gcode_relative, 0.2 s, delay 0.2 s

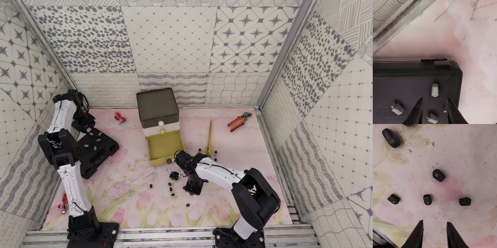R 184 -117 53, -4 -3 -100, 96 -29 -3, 31. L 454 462 103, 4 7 -100, 85 -52 -1, 31. Camera -91 -79 908, 61 2 -79, 4 -100 1

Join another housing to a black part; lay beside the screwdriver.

T1 G91 G1 X1.0 Y-0.2 Z-0.7 A0.1 B-0.2 C0.2 S31.9
T2 G91 G1 X0.0 Y0.0 Z0.0 A0.0 B0.0 C0.0 S31.7
